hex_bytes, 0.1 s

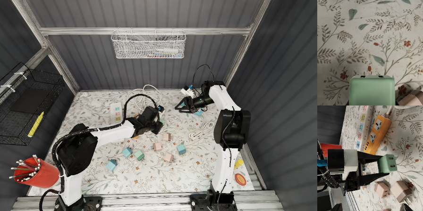R 111 607 469, -87 49 -4, 45 83 34, 61. L -2 718 440, 44 74 51, 78 -4 -62, 39. Camera 793, 0 77 63, 100 0 0

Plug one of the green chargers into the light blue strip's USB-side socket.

8157EC84081F7FA80E58F8648107CD7B88A2821B97
